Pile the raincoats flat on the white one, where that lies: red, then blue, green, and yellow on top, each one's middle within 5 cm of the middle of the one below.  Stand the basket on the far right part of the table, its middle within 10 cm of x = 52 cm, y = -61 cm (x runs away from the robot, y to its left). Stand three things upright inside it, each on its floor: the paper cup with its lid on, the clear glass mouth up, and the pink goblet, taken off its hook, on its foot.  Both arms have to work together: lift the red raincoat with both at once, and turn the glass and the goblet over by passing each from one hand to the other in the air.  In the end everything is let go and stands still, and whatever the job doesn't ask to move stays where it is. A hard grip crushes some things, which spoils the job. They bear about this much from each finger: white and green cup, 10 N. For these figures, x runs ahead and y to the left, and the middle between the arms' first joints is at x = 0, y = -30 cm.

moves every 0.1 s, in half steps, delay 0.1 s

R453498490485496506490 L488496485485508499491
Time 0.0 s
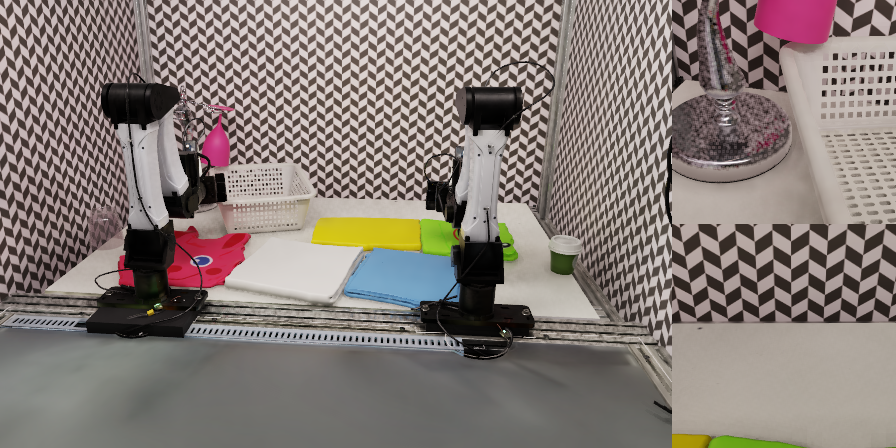C520 R571602579509511599600502490090 L416603595492511599600496508090

R405496480470490511490 L476492471471514498491
R368488473461488515483 L467488457460520496486
R370496472453492518488 L472506453449526496490
R384528469440498516485 L482536453435532497488
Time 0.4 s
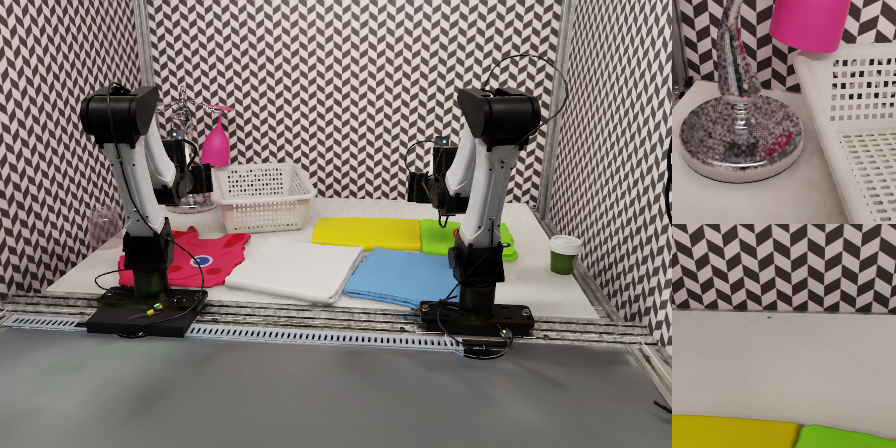C520 R549595577496519598600507503070 L409594590496518598600495505073

R390548463432500513490 L489552449428536495492
R390544458432502513489 L493552441429538493490
R387532457437502513494 L492544434433538491493
R386530458438502513491 L495534431437540492491
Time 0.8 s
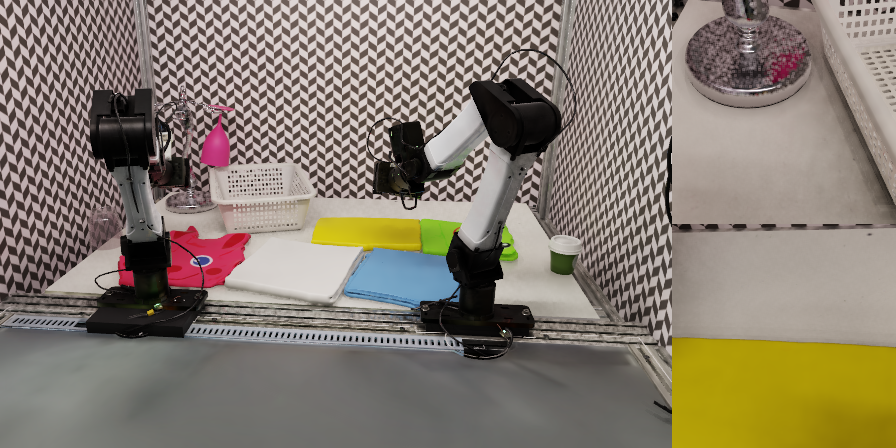C520 R526597572485546588598517508055 L402598584506548588600493497060

R387534455440500512494 L495526431441540490494
R384530454442500511491 L497524430441540490491
R382524455443498513494 L496522427443538490493
R376518455444496515491 L496518427444538489491
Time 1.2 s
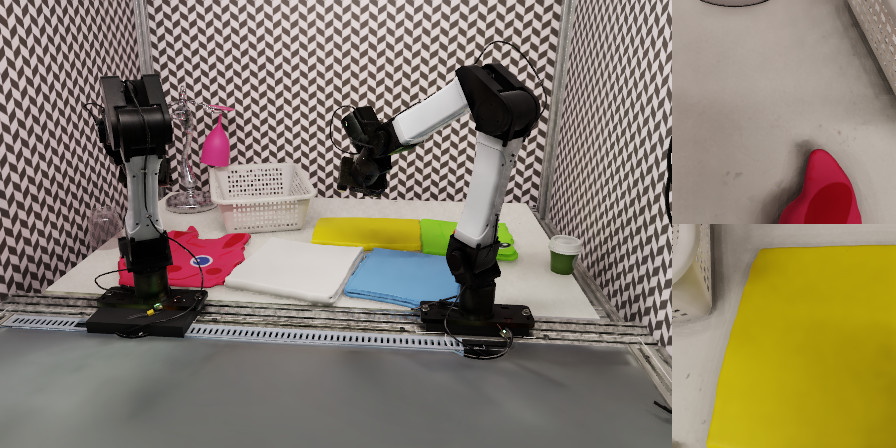C520 R504600567478567571597525507044 L396600576518570569598488487049

R373516454444494517494 L496514427446538488494
R373520452446492516491 L496518429448536488493
R375524451446492516493 L497520430448534488495
R382530453447490514495 L498526432450532487500
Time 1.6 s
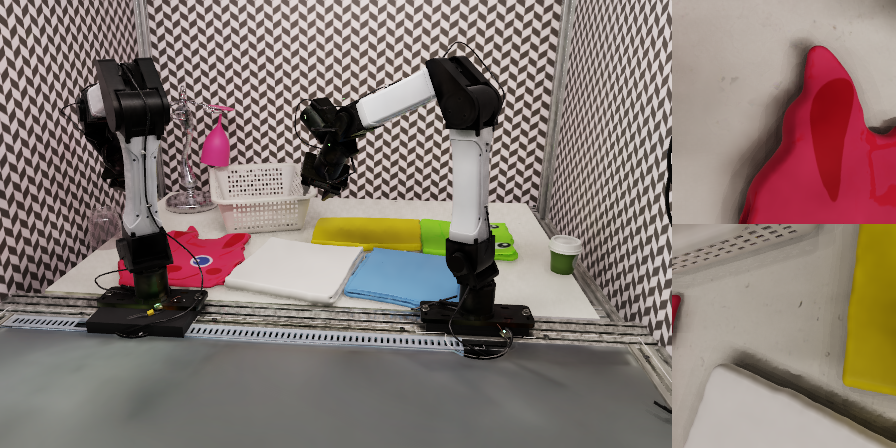C520 R482601563468579551594535506033 L391602569529584546595480477040

R386534453447490514500 L495528436449532489500
R393542455452490514500 L494534438450530491500
R398548455452490514500 L491536442450528493500
R399552455454490513500 L489536442450526493500
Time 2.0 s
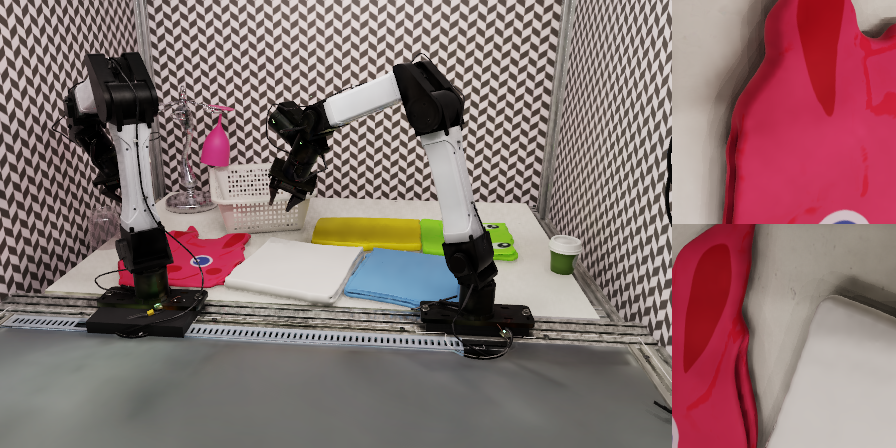C520 R464607558459586530591542502032 L388609563537591521591470470040

R397548460456490514500 L487536443450526493500
R407542463460490513500 L486530447453524494500
R416536464464490512500 L489524449457522495500
R437526468471492509500 L494514455466516494500
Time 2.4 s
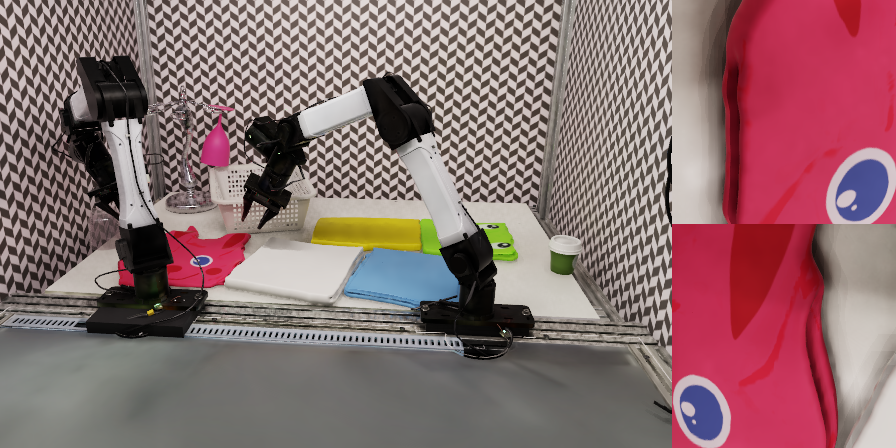C520 R449616555452587512588548498032 L384616559539592498587463468040

R451518472477494507500 L500506460472514494500
R472510476484496504500 L503498469478510493500
R484504485488498502500 L507492474485506493500
R493502488492500501500 L509488479489504493500
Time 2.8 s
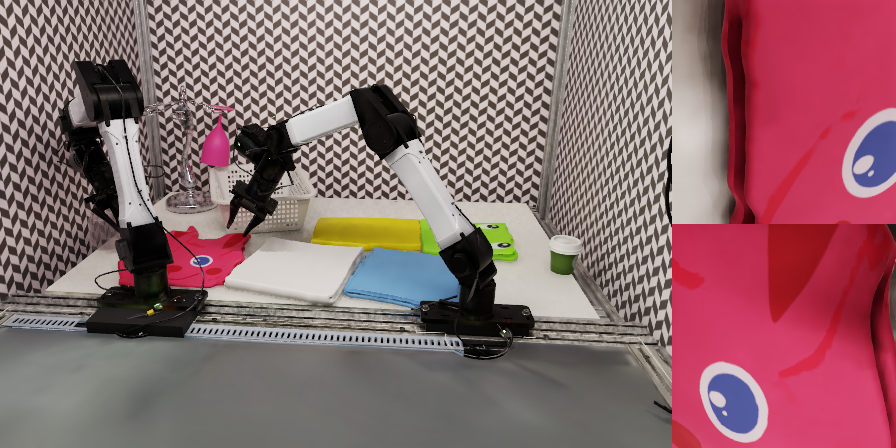C520 R444618552449586504586551496032 L383618556538592488586460467040

R495502491 L512488481489504493500
R495504493 L511488483491502493500
R495504493 L511488483491502493500
R496502495 L511490485491502493500
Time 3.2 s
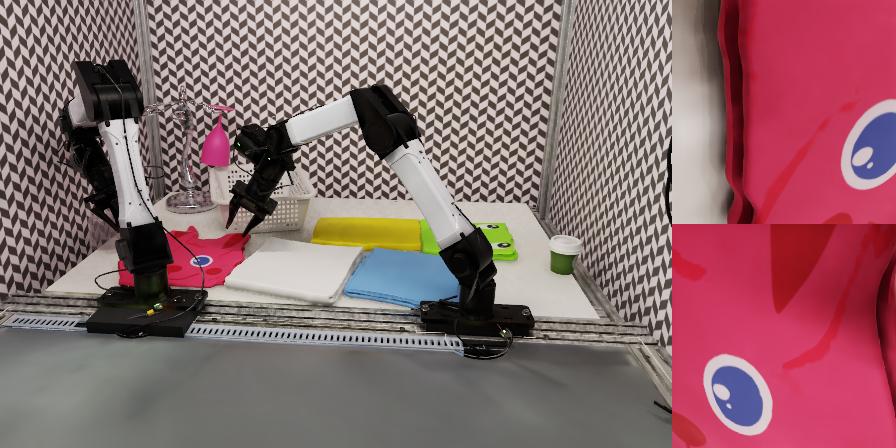C520 R443618552449586503586551495032 L383618555538592487585460467040

R496504495 L510494488493502494500
R498502494 L507498491496500495500
R499502496 L502498495
hold
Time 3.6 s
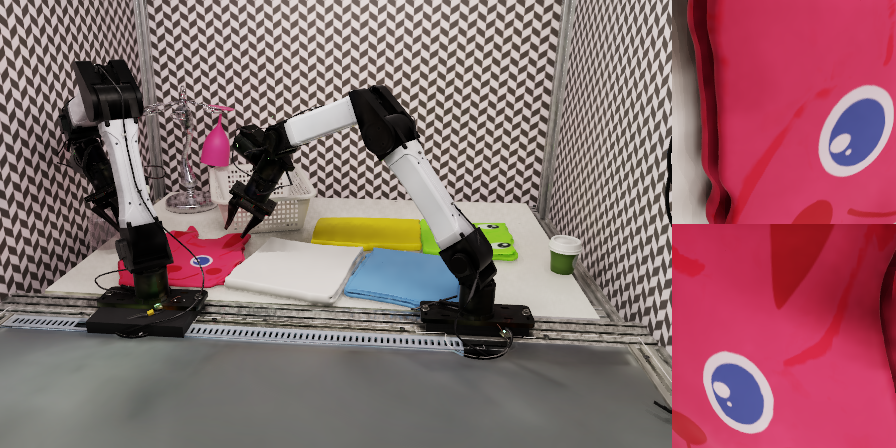C520 R443618551449586502586551494032 L384616554540590484584456467040

hold
hold
hold
L496532501
L494562502
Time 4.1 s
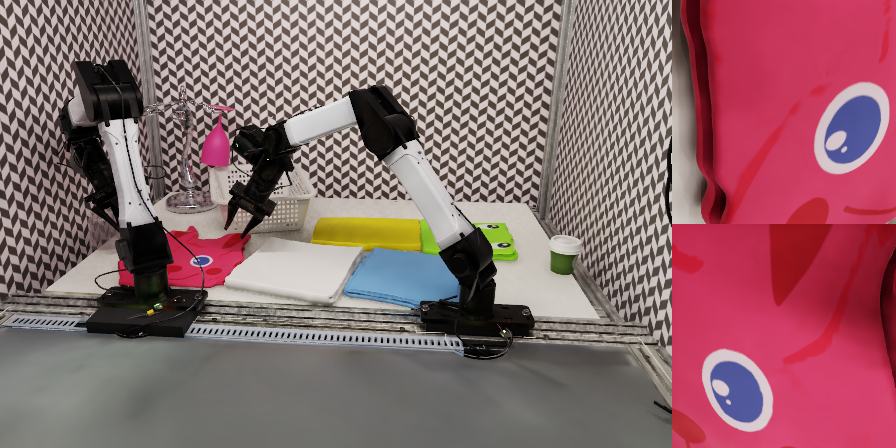C520 R443618551449586502586551494032 L384617553541590484584456468040

L494578502
L493582505
L491578510506500504500
L497560508507500506500
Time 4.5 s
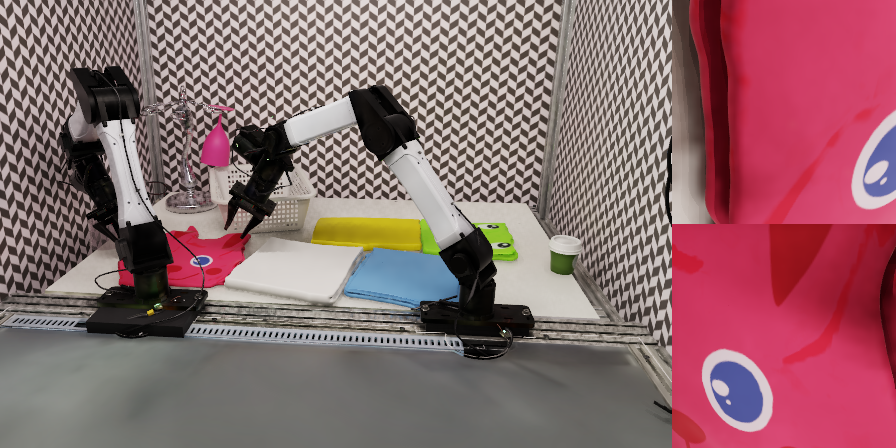C520 R443618551449586502586551494032 L385627552543588481583453469040

L504544505507500506500
L511526502507500506500
L518516502504500505500
L514518503504498505500
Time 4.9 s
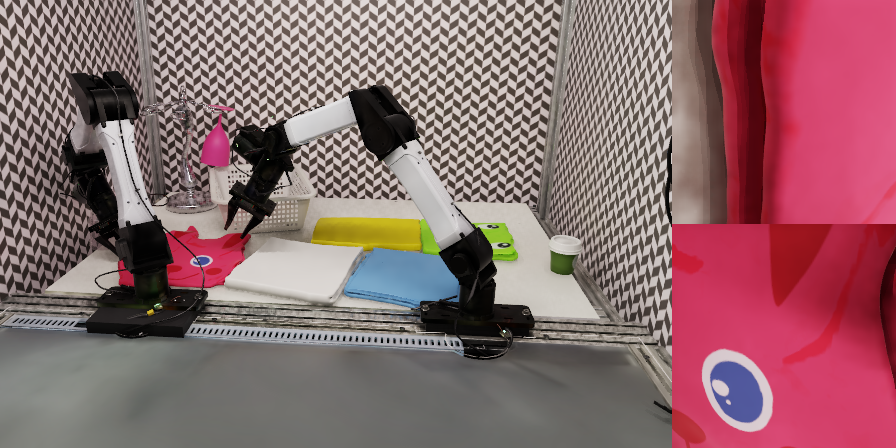C520 R443618551449586502586551494032 L386634551542589482583454469040

L509522507506498504500
L505516509506498504500
L505514507506498504500
L505514507506498504460
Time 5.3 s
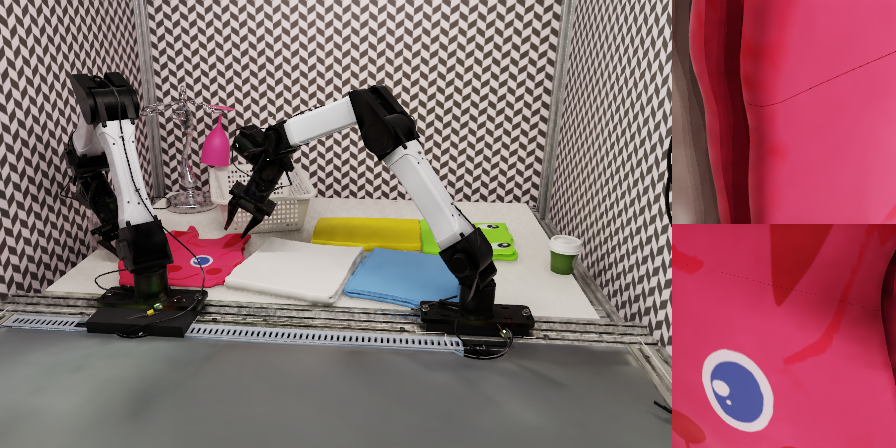C520 R443618551449586502586551494032 L386635551542589482583454469040

L505514507506498504460
L505512507503498503472
L505514507503498503474
L505516507503498503474
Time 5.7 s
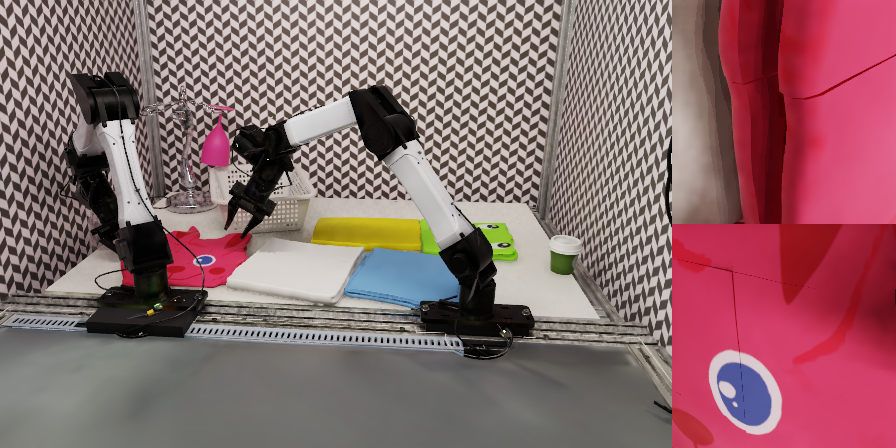C520 R443618551449586502586551494032 L386635551542589483583455468026

L505516507503498503474
L505492507
L505468507
L503446507504498505490
L500432506505498507477
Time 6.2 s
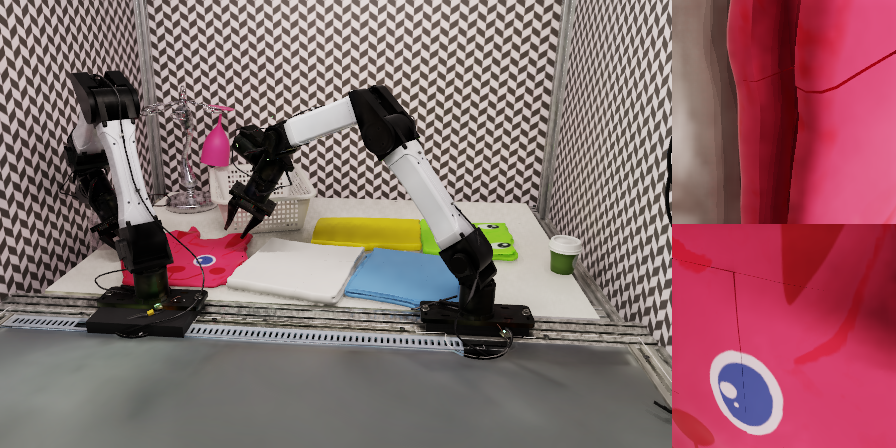C520 R443618551449586502586551494032 L386631551542589483583455469019

L495428508508500514481
L486426509510500522484
L484424508510500526485
L482420505511498528485
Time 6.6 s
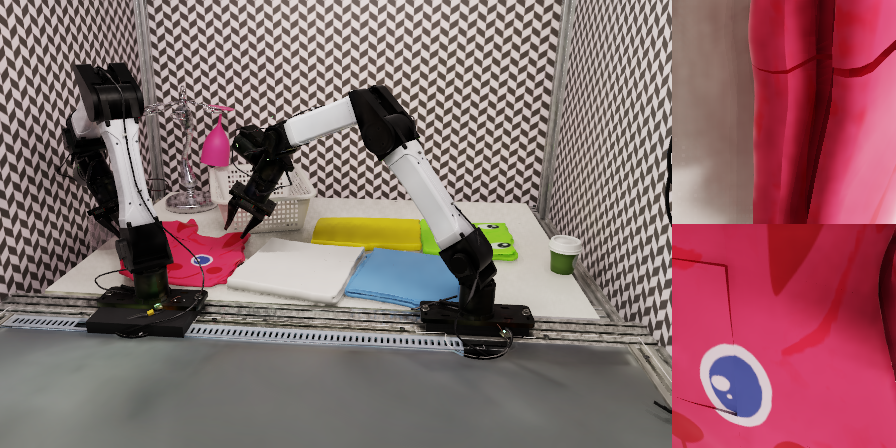C520 R443618551449586502586551494032 L384621552536592486586462466015

L488444502506498521490
L494466500503498514490
L498484501501498508490
L501488502502500506490
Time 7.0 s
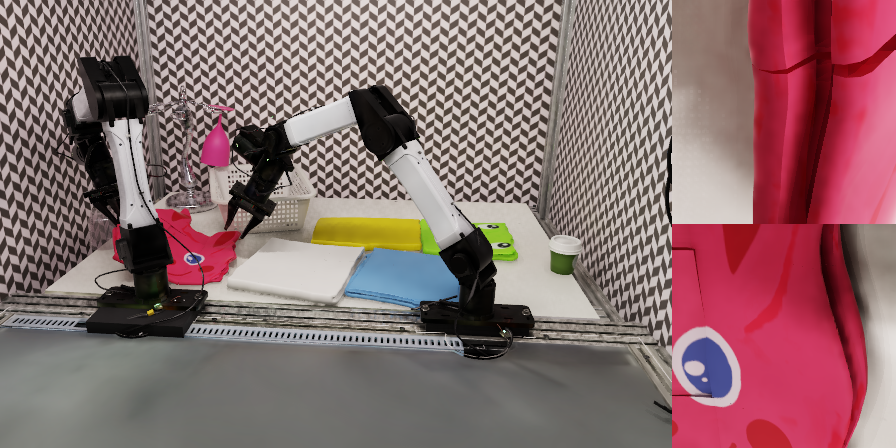C520 R443618551449586502586551494032 L383616553529595488589468466015

L501488504502500506490
L501488504
L501488504
L501490502
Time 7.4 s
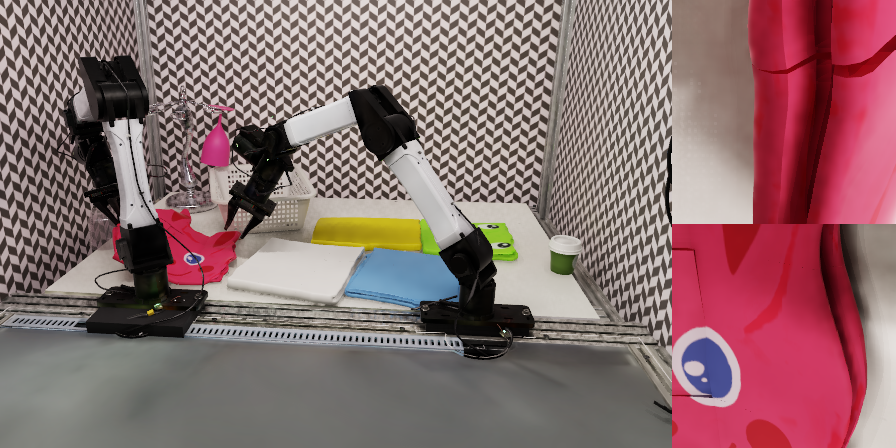C520 R443618551449586502586551494032 L383615553528595488589470466015

L498494501
L499496503
L497500503
L497500503
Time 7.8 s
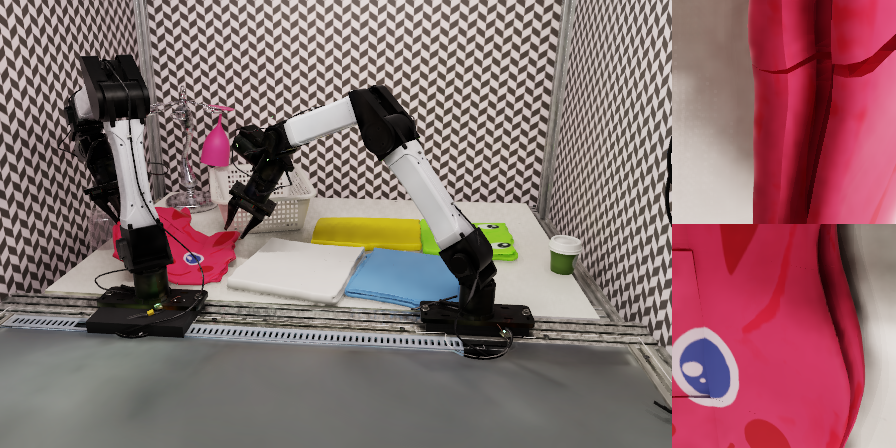C520 R443618551449586502586551494032 L383614553527596489589471466015

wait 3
R497528508500496500500
R490558514500492500500
R489572517500492500500
R489576511500490500500
R492566512501492502500
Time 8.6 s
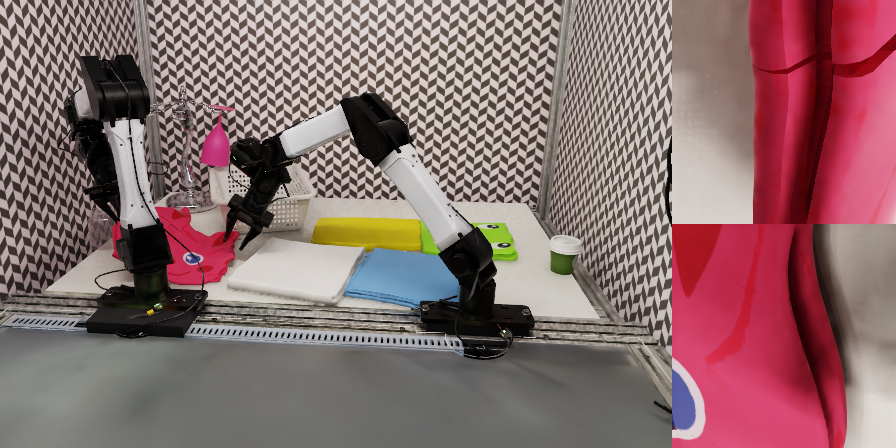C520 R441629552451587499587549496032 L383614553527596489589471466015

R489544511501494504500
R487532505501496504500
R481518501
R477508500
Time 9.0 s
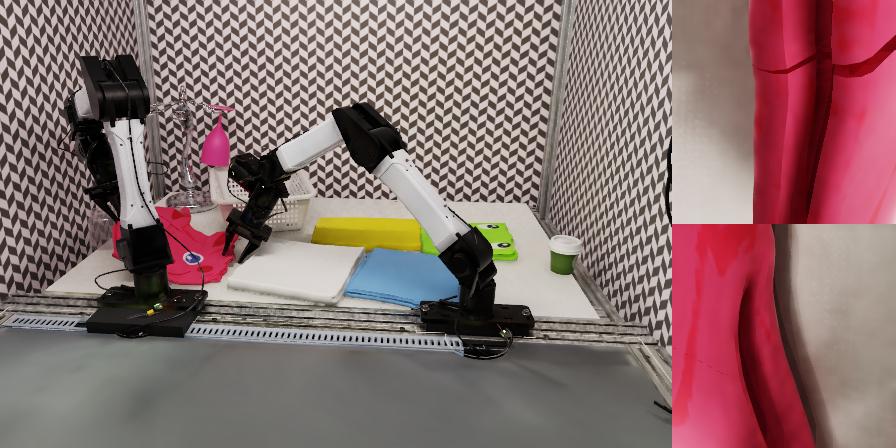C520 R440634553450587500587550498031 L383614553527596489589471466015

R483520500
R492530497
R498530494 L507502497
R499530492 L507502495
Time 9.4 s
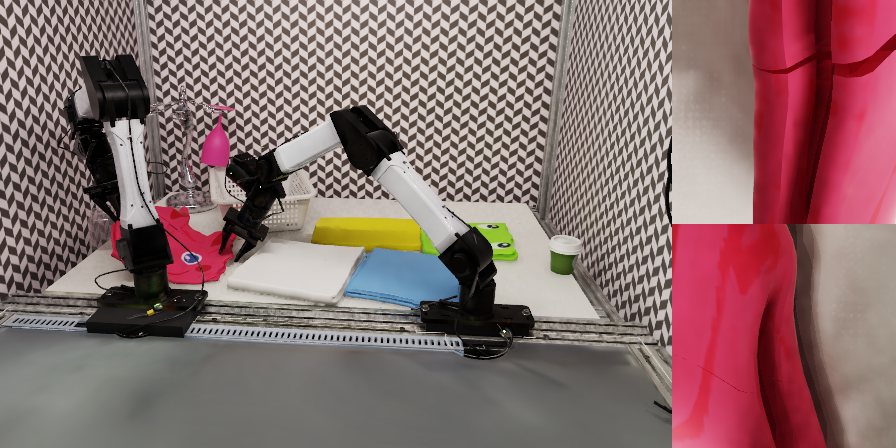C520 R438634555449586501586551498031 L382614553525596490590473465015

R499530492497498499469 L507502495
R499530492497498499469 L507502495
R498530490497498499478 L511500494
R498530490497498497479 L511500496
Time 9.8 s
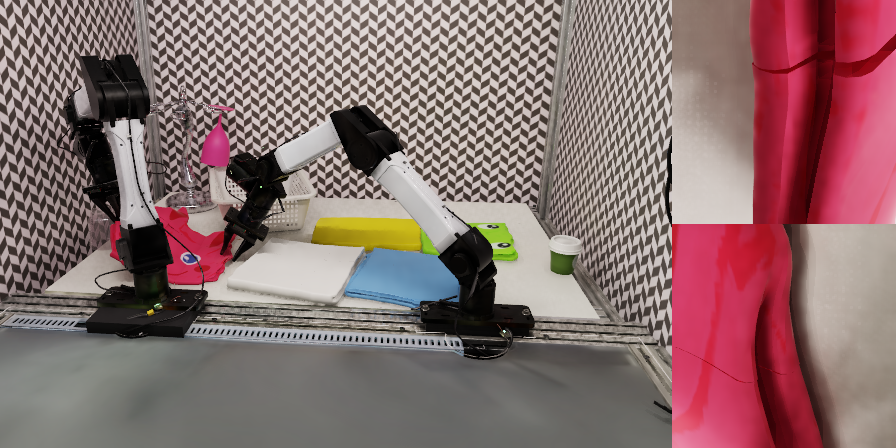C520 R438634555449586500586551498023 L382614553525596490590473465015

R498530490497498497479 L511500496
R498530490 L511500496
R499506492 L511500494
R499480492 L511500496
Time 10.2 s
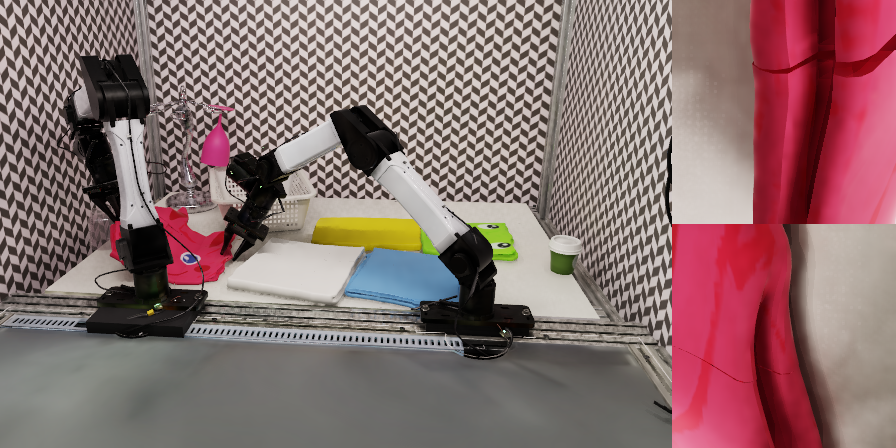C520 R438634555449586500586551498022 L382614553525596490590473466015

R498458490 L511500496
R498442490499498498481 L509500495
R498454490500498500483 L509500495
R496466491501498502484 L509500495
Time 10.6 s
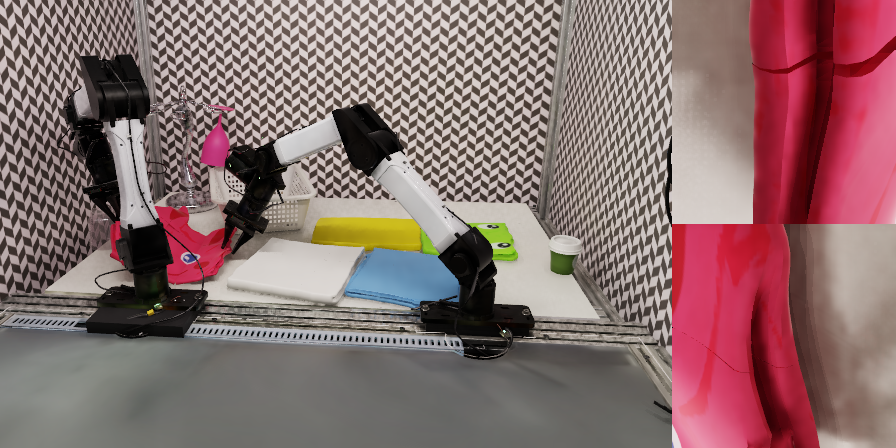C520 R438630555451587499587549498017 L382614553526596490590472466015

R491468493502498506484
R489468493502498506484
R489468493502500506490
R489468493502500506490
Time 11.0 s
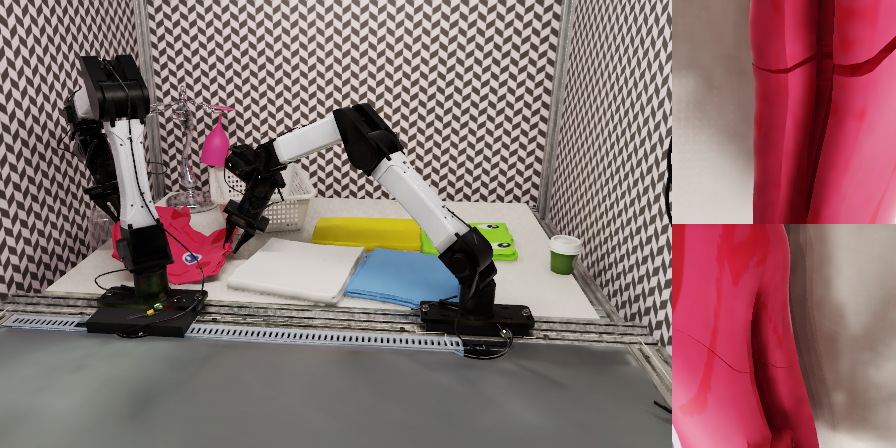C520 R439630555452588498588548498017 L383614553527596490590471466015

R488470496503500507490
R488470496503498507490
R488472496503498507490
R488472496503498507490
R489472498503500507490
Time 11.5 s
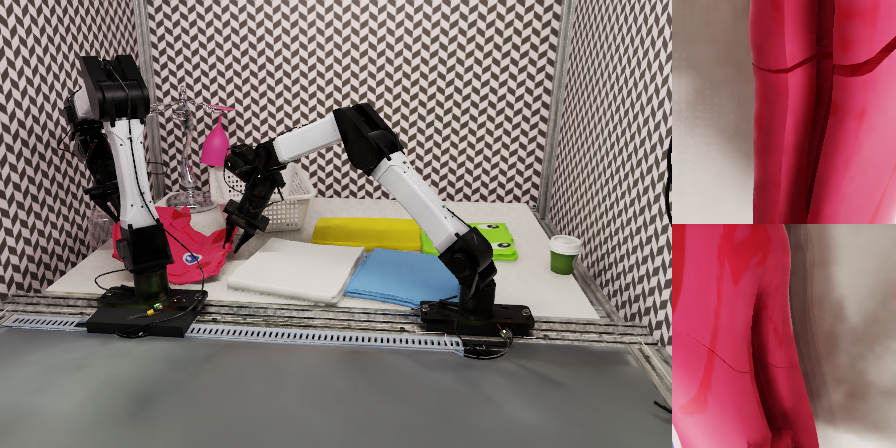C520 R439629554453588499588547498017 L383614552527596489589470466015

R487474501501500508490 L497500503
R488478502501500508490 L497500503
R486482503501500508490 L497500503
R487482505501500508490 L497500503
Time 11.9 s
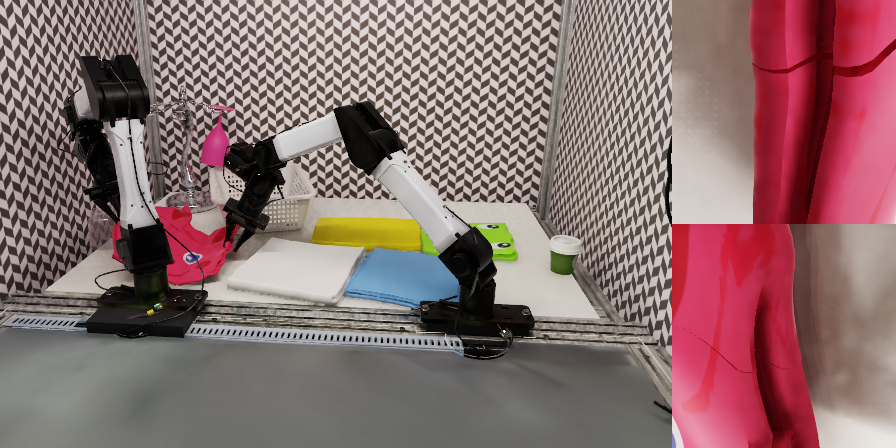C520 R439628554454589499589546498017 L383614552528595489589470466015

R487484505501500508490 L497500503
R487484505501498508490 L497500503
R487486505503498507490
R487486505503498507490
R487486505503498507490
R489488504503498507490
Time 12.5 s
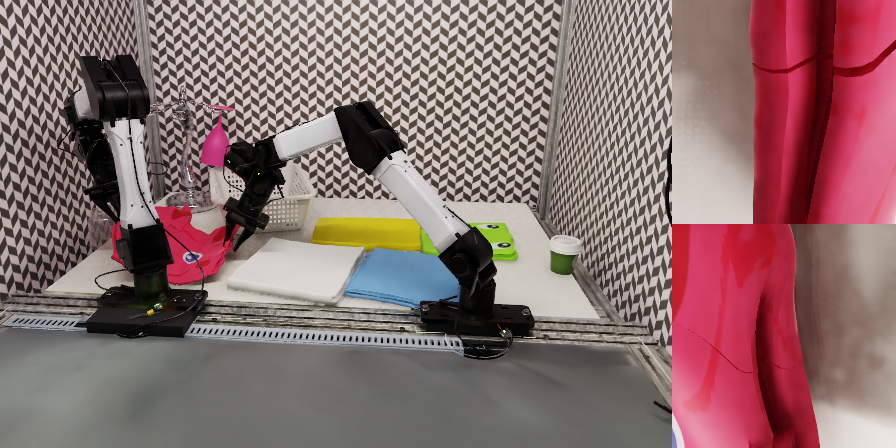C520 R439628554453588499588547498017 L383614553527596489590471466015

R489488504502498506490
R491490504502498506490
R491490504502500506490
R493492503 L506498498
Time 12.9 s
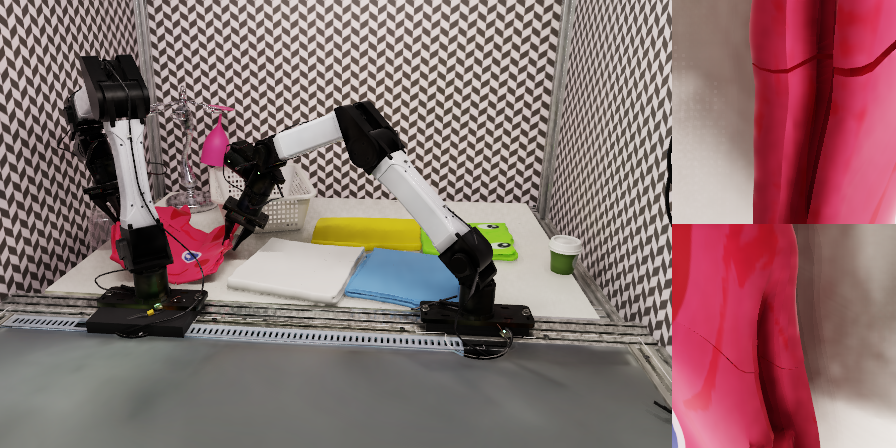C520 R439627554453588499588547498017 L382614553526596490590472466015

R493494503 L506498498
R493494503 L506500498
R493494503 L505500496
R494496502 L505500496
R494496502 L505500496
R494496502 L505500496
R494496502 L507500495
R494496502 L507500495
R494496502 L507500495
R494496502 L505500496
R494496502 L505500496
R494496502 L505500496
R494496502 L505500496
R494496502 L505500496
R500488483500512494490 L508498503499510498490
R505478462500524483490 L510494509499520498490
R512462448499532475490 L511484513500526500490
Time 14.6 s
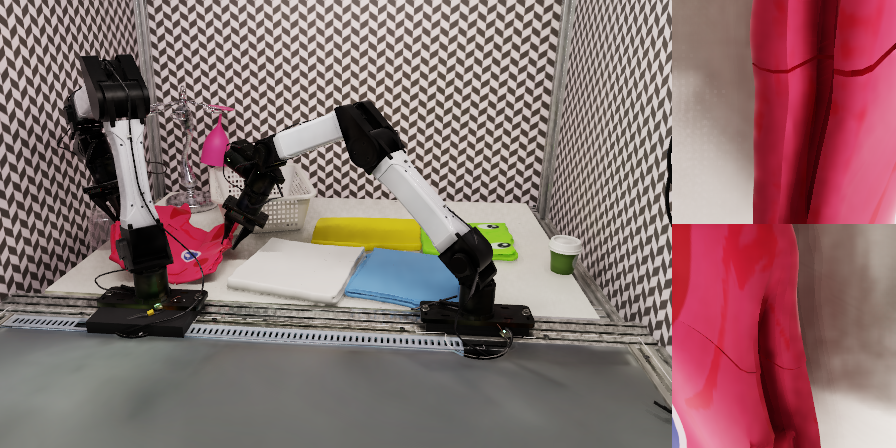C520 R439626553453588500588547494017 L382614554524596490589474463015

R518454440499534470490 L515478511499530503490
R523434447500528472490 L517460506502522506490
R527418458502522476490 L520444503505516509490
R537404469502514482490 L531424497508510510490
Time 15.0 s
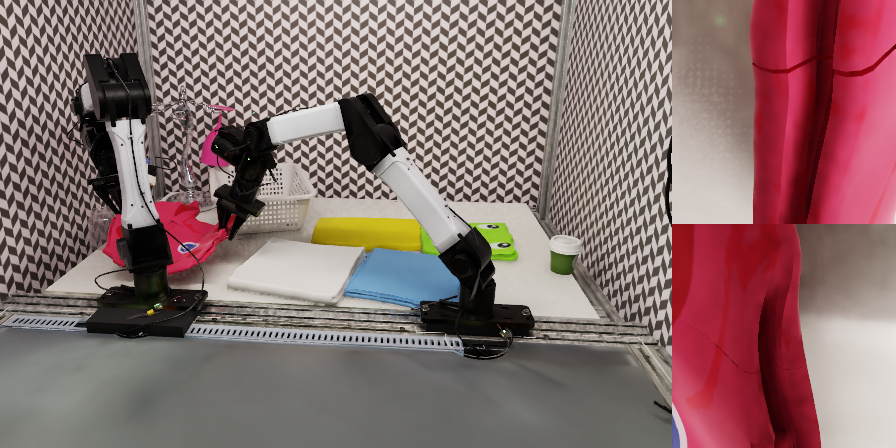C520 R439616545460592504590540481017 L383610555519597487585477453015

R550404475502508482490 L543408490511506511490
R580438474502504478490 L569416480506504504490
R608490468498502467490 L582426473501502502490
R661568462488506447490 L588450484504502505490
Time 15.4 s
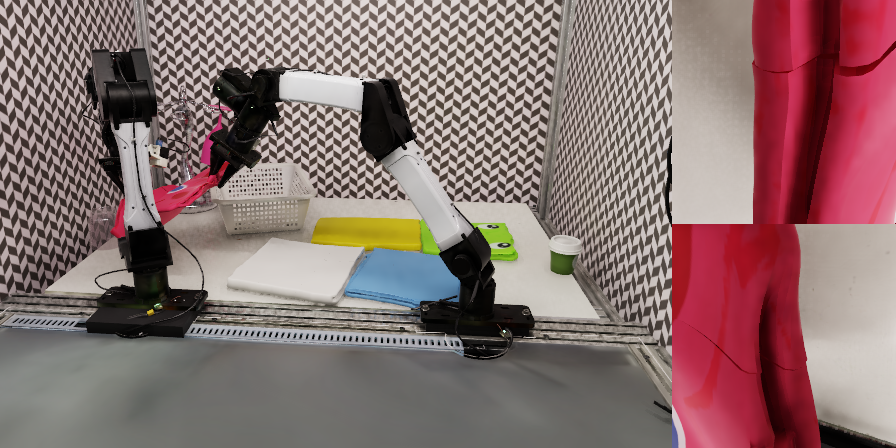C520 R438582542443581512579558482016 L396597551519597486582477448015

R690606471486508439490 L582470501510498509490
R708624473485510437490 L595486507509494507490
R713628470483508438490 L606494509510492503490
R716630472484508440490 L612496509509490501490
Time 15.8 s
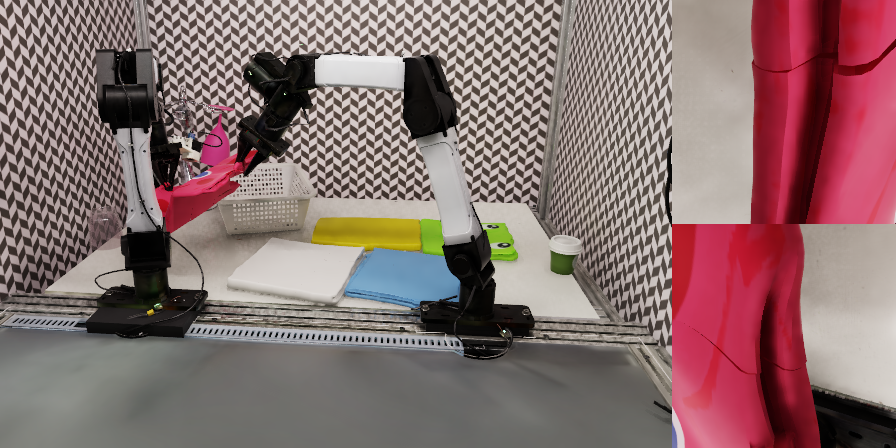C520 R457579536443581513579559481016 L415594546519596481579474444015

R716630472483506438490 L615498510511490500490
R711642476485508437490 L609510516513490499490
R704656480484508435490 L604524525515488499490
R691684485485510433490 L589552537520488501490
